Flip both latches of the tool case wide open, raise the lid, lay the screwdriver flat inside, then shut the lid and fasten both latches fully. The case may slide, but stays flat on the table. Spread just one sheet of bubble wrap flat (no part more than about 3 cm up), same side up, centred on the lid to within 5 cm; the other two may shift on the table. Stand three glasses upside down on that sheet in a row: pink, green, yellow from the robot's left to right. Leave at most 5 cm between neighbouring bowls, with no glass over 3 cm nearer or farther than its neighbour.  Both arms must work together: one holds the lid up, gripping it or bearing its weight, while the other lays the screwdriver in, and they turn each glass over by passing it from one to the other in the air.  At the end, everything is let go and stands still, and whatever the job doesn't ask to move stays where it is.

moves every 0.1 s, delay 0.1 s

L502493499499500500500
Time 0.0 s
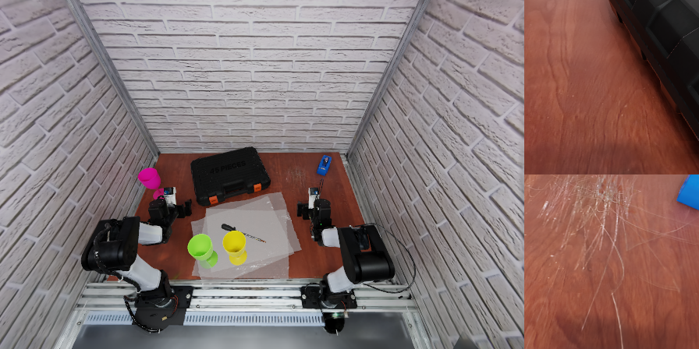C551 R558712374495547588600495508094 L405715374500546589600496502095

L503486499498501500500
L506467500497501500500
L509451504498502500500
L514440501497504500500
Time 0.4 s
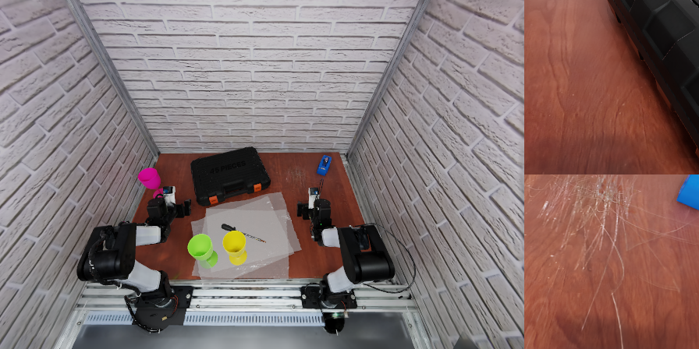C551 R558712374495547588600495508094 L405710374501547588600496501095

L518442492494505500500
L526448476490507500500
L532450464487508500500
L536455451486510500500
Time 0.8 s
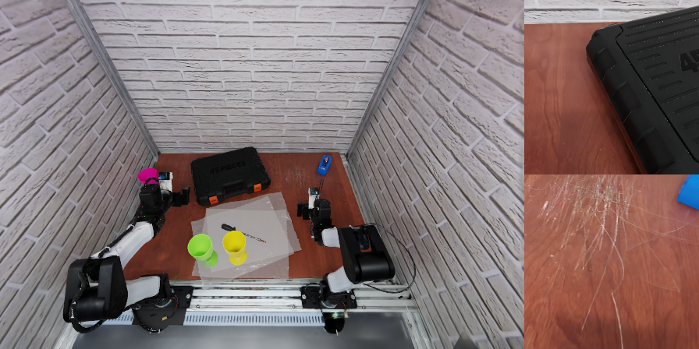C551 R558712374495547588600495508094 L412686373506545589600497495095

L536459442485511501500
L535471431484512502500
L534478425483514503500
L530488418482516504500
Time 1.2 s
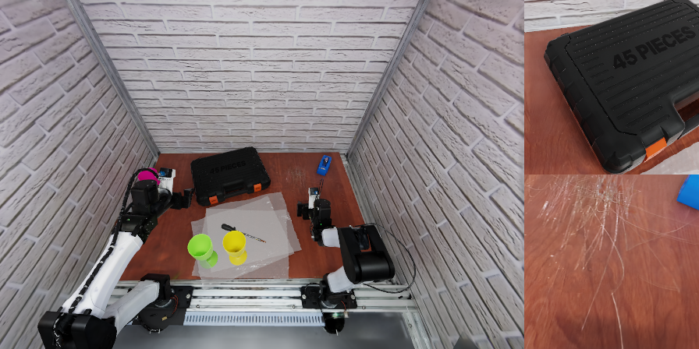C551 R558712374495547588600495508094 L423669361517549586598497483095

L526493415482517505500
L521503411482519507500
L517510409483522509500
L508520410483524511500
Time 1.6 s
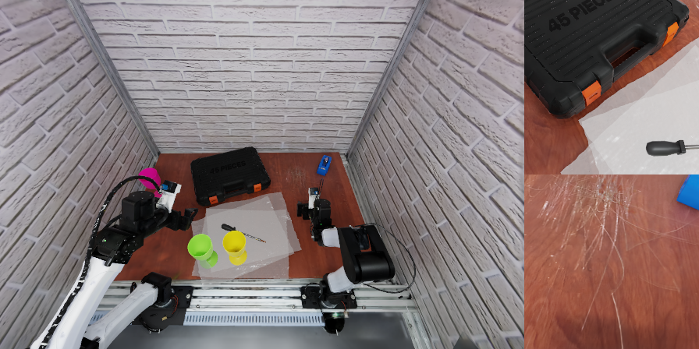C551 R558712374495547588600495508094 L436662333534560573592497460095

L502525413485525512500
L496533427487523513500
L493536439489521512500
L489533462492512510500
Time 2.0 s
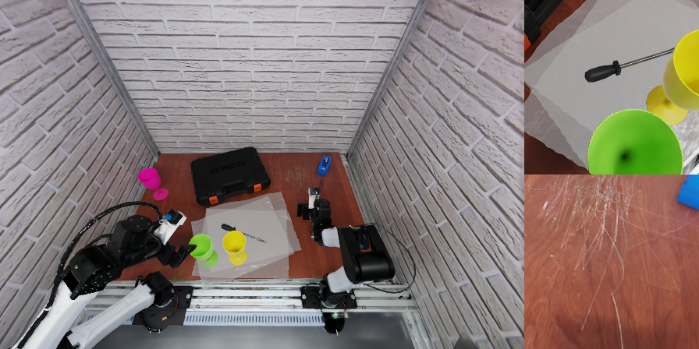C551 R558712374495547588600495508094 L440667310547570555577498436095

L489530478493506508500
L491518490496501505500
L494509495498500503500
L496503496
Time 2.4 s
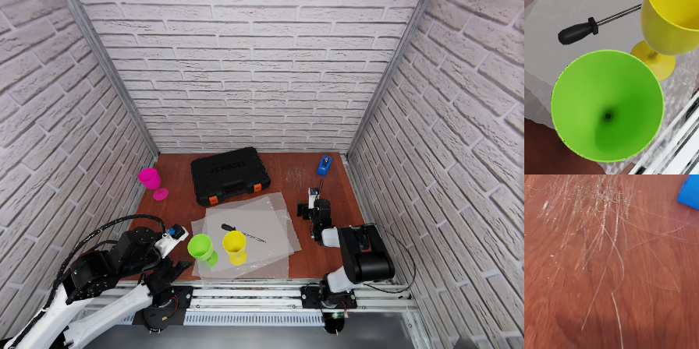C551 R558712374495547588600495508094 L439676301547577544569499428095

L496502497
L496502497
L496502497
L497502497
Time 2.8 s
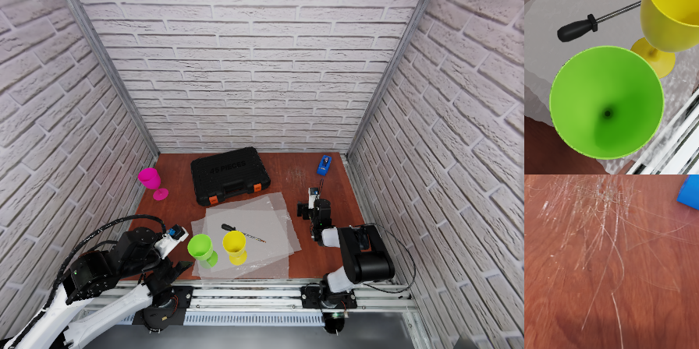C551 R558712374495547588600495508094 L438676300546577543569499428095

L498501498
hold
hold
hold
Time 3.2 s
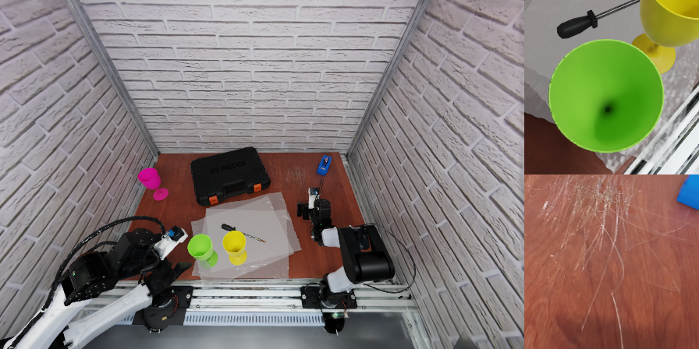C551 R558712374495547588600495508094 L438676300546578543569499427095

hold
hold
L504502504500499499500
L508504508501500498500
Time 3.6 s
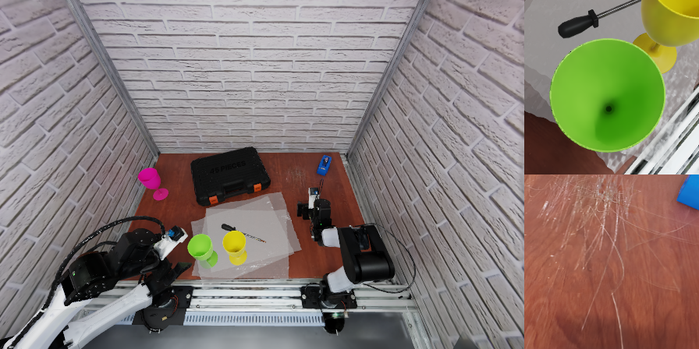C551 R558712374495547588600495508094 L438677300546578543569500428095

L514510515
L520513521502500497500
L524517524503501497500
L527519525503501497500
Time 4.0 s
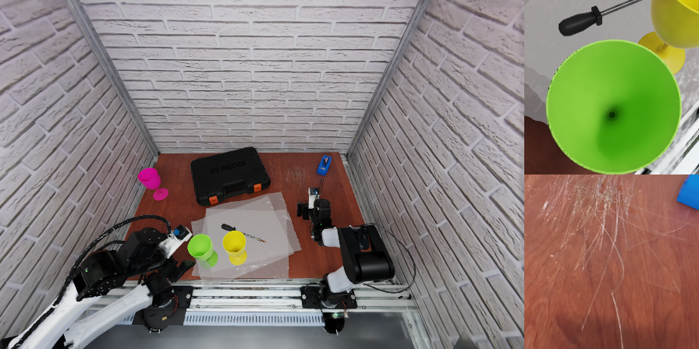C551 R558712374495547588600495508094 L440682303544579543570500429095

L526520524503501497500
L526519523503501497500
L521513519503501497500
L517509515503501497500
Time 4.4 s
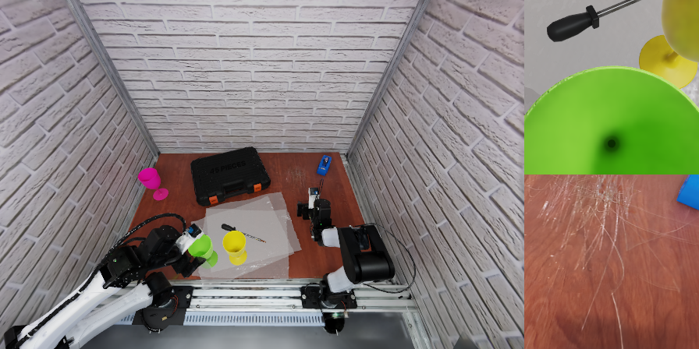C551 R558712374495547588600495508094 L445691308543580542570499428095

L511501511503500496500
L508498508503500497500
L506496506502500497500
L505497505
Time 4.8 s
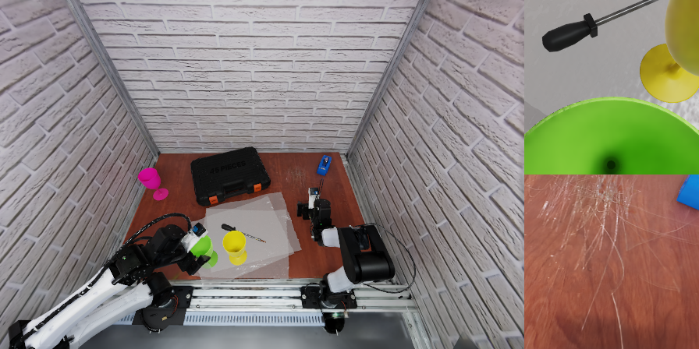C551 R558712374495547588600495508094 L448693310545579543570499428095

L504498504
L504498503
L503499502
L502500502
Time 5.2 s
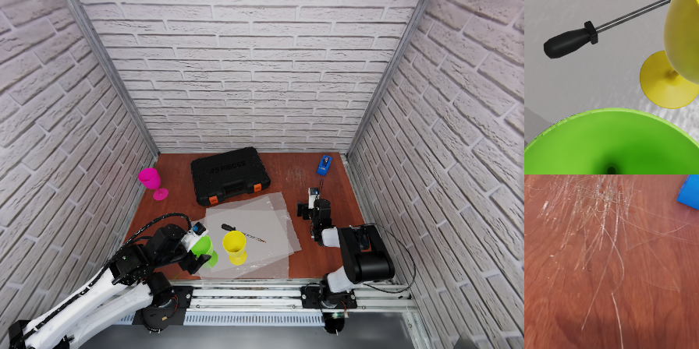C551 R558712374495547588600495508094 L448693311546577544570499428095

hold
hold
hold
hold
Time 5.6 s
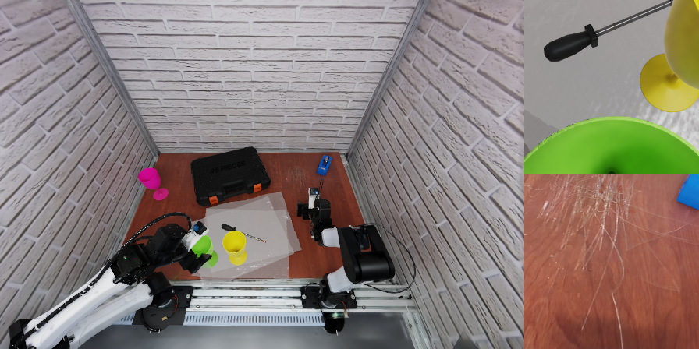C551 R558712374495547588600495508094 L449693311546577544570499428095

hold
L500500499500500500478
L500500499500500501478
L500500499499500501488
L498501499499500501492
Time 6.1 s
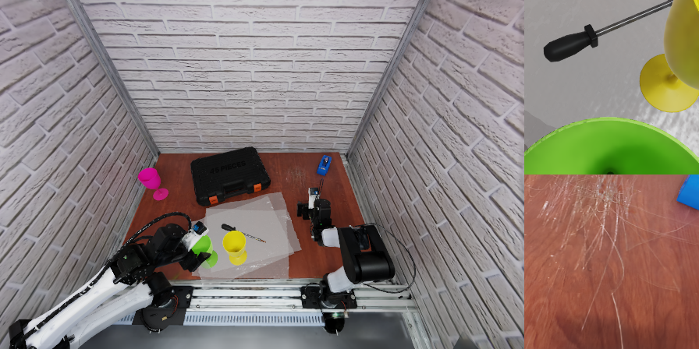C551 R558712374495547588600495508094 L449693311546577544570499428082

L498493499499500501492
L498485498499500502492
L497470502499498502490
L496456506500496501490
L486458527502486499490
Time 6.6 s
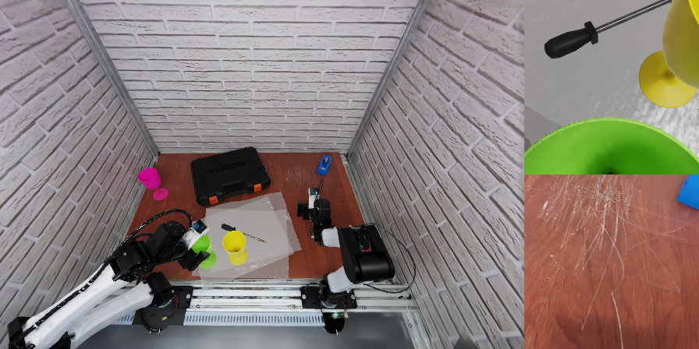C551 R558712374495547588600495508094 L449689311544579542570499428082

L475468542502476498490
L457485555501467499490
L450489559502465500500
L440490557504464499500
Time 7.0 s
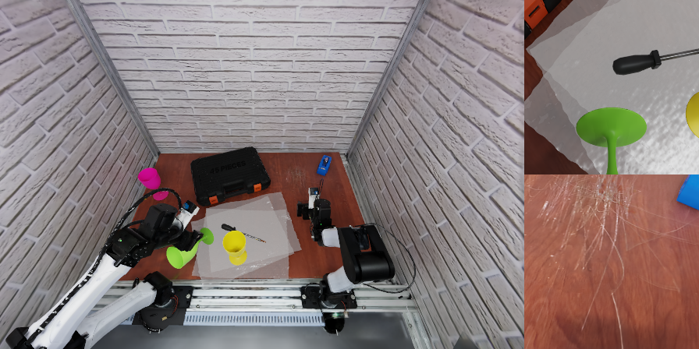C551 R558712374495547588600495508094 L438682325529580552588498453072

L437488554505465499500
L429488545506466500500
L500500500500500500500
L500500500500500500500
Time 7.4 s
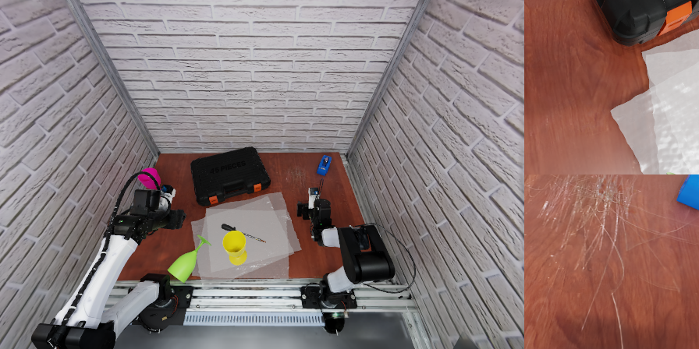C551 R558712374495547588600495508094 L417685340506582557600499492071

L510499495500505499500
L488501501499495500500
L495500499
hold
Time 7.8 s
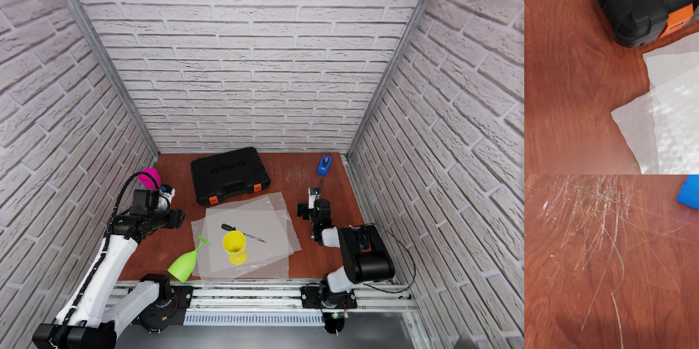C551 R558712374495547588600495508094 L418685339508582557600498490071

hold
hold
L509494492501505501523
L518490485501509501523
L536481469504520500513
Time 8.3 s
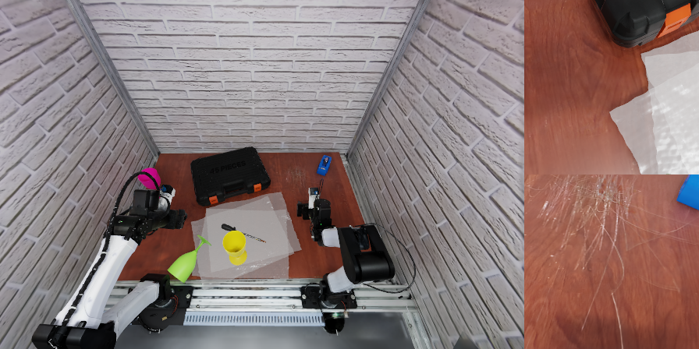C551 R558712374495547588600495508094 L419684338509581558599498488088

L548473457505527500500
L555469447508534498500
L556469442508538497500
L554480444507538496500
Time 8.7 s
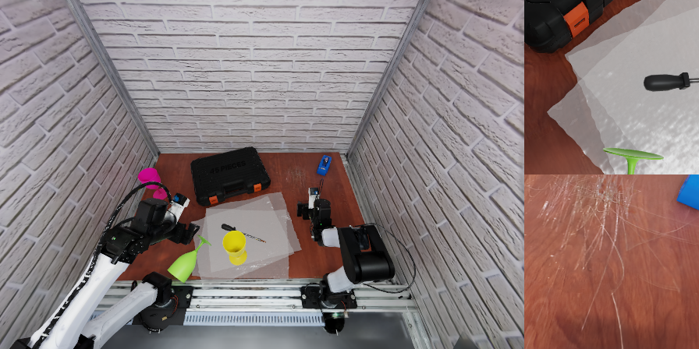C551 R558712374495547588600495508094 L435678328527577558592498460094

L555487449507538496500
L550499462505530496500
L546506474504523496500
L532508488502513496500
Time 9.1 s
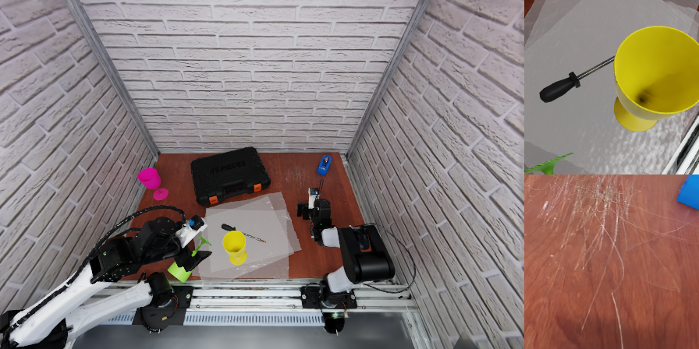C551 R558712374495547588600495508094 L455674307557571542559500420094

L524505496502507497500
L515500502502502497500
L510498502501501497500
L506497503501499497500
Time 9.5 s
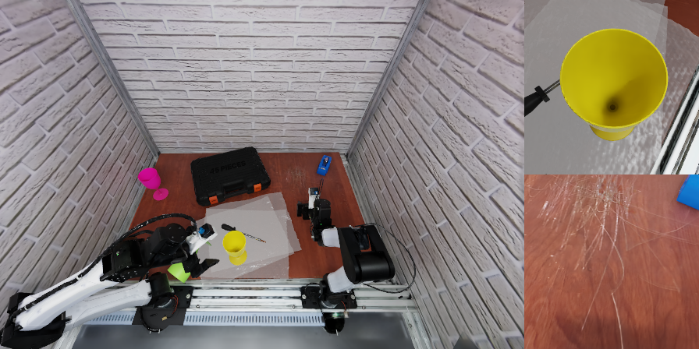C551 R558712374495547588600495508094 L462676304561570536551500414094

L504497503
L503498502
L503498502
L502499502
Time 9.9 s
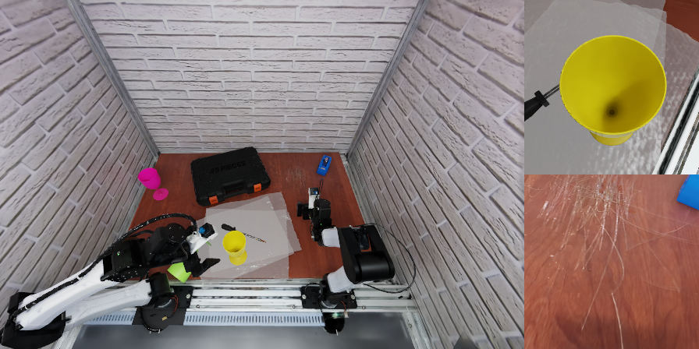C551 R558712374495547588600495508094 L462676305562569537551500414094

L502500501
L501500501
hold
hold
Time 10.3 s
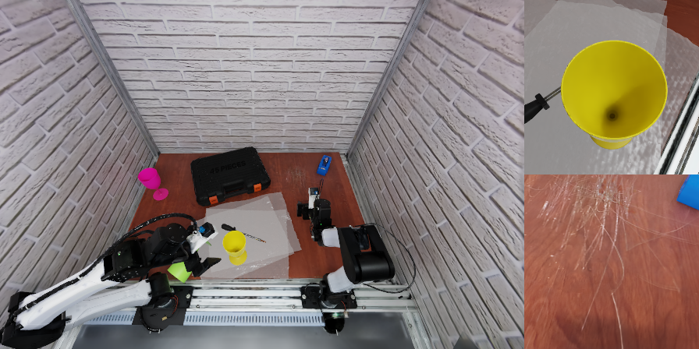C551 R558712374495547588600495508094 L463676305563568537552499414094

hold
L505503503
L511505506
L520513510
L527518513501500499500
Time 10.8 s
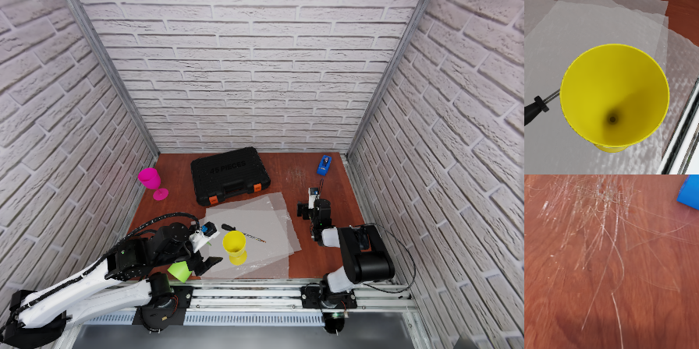C551 R558712374495547588600495508094 L465677306562569537552499414094

L530521515
L532520516502500496500
L531517517503500495500
L530516517503500495500
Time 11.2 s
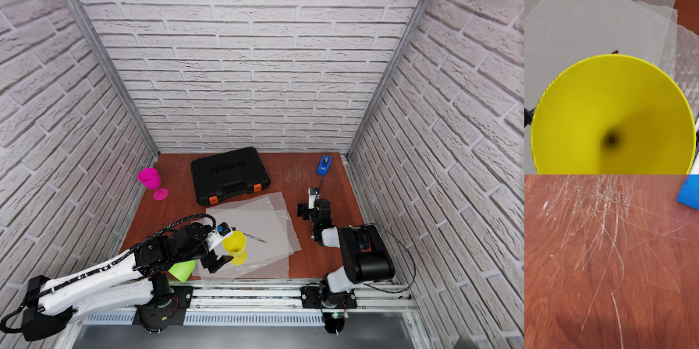C551 R558712374495547588600495508094 L472687310560572536552500414094

L523511513502500496500
L517505510503500496500
L511498507502500496500
L506497504502500497500
